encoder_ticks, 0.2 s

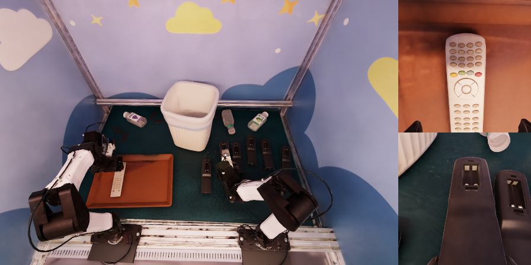R joints 39 91 24 30 33 13, 325 -167 57, 85 -2 -53, 7 -99 14, 48. L joints 17 78 54 -52 3 10, 261 375 106, 24 2 -97, 10 -100 1, 76. Camera -123 -55 895, 61 3 -79, 4 -100 -1
2487,3084,2321,2391,2420,2191,48,2244,2940,2661,1454,2087,2165,76

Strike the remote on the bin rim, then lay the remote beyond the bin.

2494,3145,2299,2505,2419,2275,43,2244,2940,2661,1454,2087,2165,76
